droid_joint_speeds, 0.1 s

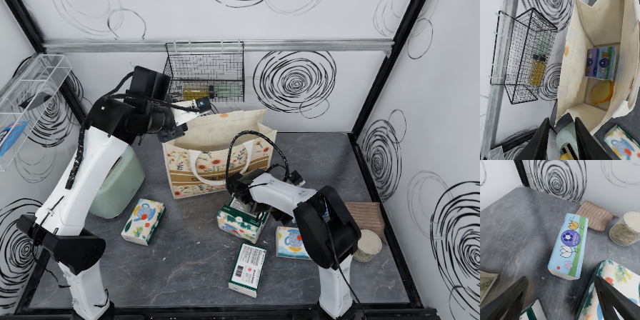R joints 36 111 78 -70 54 105, 334 -225 125, 38 -73 -57, -89 -47 0, 84. L joints -30 108 136 -69 -9 52, 427 97 389, 73 -23 -64, -68 -31 -66, 35. Camera -127 -51 879, 64 -1 -77, -1 -100 1

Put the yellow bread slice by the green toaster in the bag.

[0.00, 0.00, 0.00, 0.00, 0.00, 0.00, 0.11, 0.29, -0.15, -0.19, -0.08, 0.08, -0.24, 0.62]
